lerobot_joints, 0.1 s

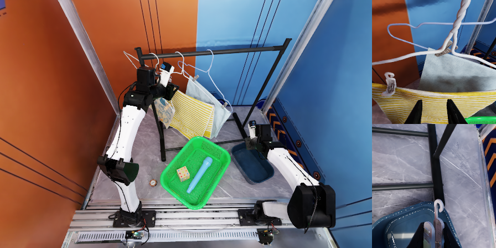R joints 1 75 52 -27 9 -8, 356 -323 147, 65 -14 -74, 3 -98 21, 21. L joints -15 108 131 -45 21 6, 478 105 431, 73 -58 -35, -61 -79 2, 32. Camera -129 54 877, 64 -1 -77, -1 -100 0
{"right_j1.pos": 1.0, "right_j2.pos": 75.4, "right_j3.pos": 52.0, "right_j4.pos": -26.5, "right_j5.pos": 8.7, "right_j6.pos": -8.3, "right_grip.pos": 22, "left_j1.pos": -15.4, "left_j2.pos": 108.2, "left_j3.pos": 131.5, "left_j4.pos": -45.2, "left_j5.pos": 21.1, "left_j6.pos": 5.8, "left_grip.pos": 34}

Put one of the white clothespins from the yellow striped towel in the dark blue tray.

{"right_j1.pos": 0.0, "right_j2.pos": 76.1, "right_j3.pos": 50.3, "right_j4.pos": -24.7, "right_j5.pos": 5.7, "right_j6.pos": -6.4, "right_grip.pos": 10, "left_j1.pos": -16.9, "left_j2.pos": 106.5, "left_j3.pos": 133.8, "left_j4.pos": -42.2, "left_j5.pos": 17.8, "left_j6.pos": 6.0, "left_grip.pos": 34}
